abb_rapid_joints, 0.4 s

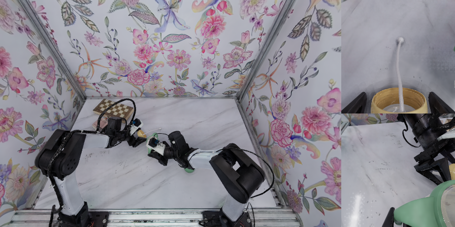R joints 37 102 43 25 -37 -21, 274 36 77, 16 88 -45, 98 -19 -2, 10. L joints -13 115 55 15 38 29, 419 105 30, 43 -71 -55, -86 -51 0, 80. Camera -62 -63 798, 64 0 -77, 0 -100 0
T_ROB_R: MoveAbsJ [37.3,102.3,43.2,24.7,-36.7,-21.1], vmax, fine, tool0;
T_ROB_R: g_MoveTo 10.4;
T_ROB_L: MoveAbsJ [-12.9,114.7,54.9,15.2,37.6,28.9], vmax, fine, tool0;
T_ROB_L: g_MoveTo 79.9;

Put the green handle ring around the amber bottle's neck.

T_ROB_R: MoveAbsJ [37.8,103.7,42.2,25.5,-36.0,-21.2], vmax, fine, tool0;
T_ROB_R: g_MoveTo 0.0;
